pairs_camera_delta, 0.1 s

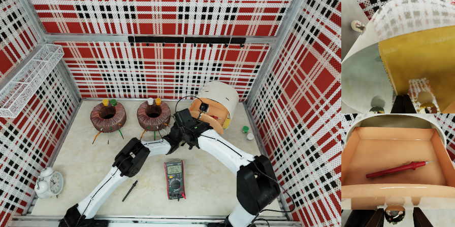R 148 49 853, 43 -18 88, 87 35 -35, 34. L 164 32 1011, 73 -52 46, 11 -57 -82, 0. Camera 887, 1 -66 -76

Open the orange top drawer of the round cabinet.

R: position x=-7 y=-6 z=-22 rotation rx=+0.0 ry=-2.1 rz=-0.9 grip=-1 | L: rotation rx=+0.0 ry=-0.1 rz=+0.1
